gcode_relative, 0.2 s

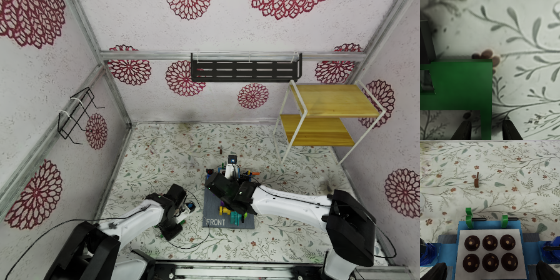R 321 8 139, 80 -3 -60, -4 -100 -1, 85. L 149 239 16, -1 1 -100, -76 -65 0, 27. Camera -74 76 833, 65 2 -76, 2 -100 -1

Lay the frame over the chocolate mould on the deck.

T1 G91 G1 X0.0 Y0.0 Z0.0 A0.0 B0.0 C0.0 S83.8
T2 G91 G1 X0.4 Y0.1 Z-0.3 A0.0 B0.0 C0.0 S25.8
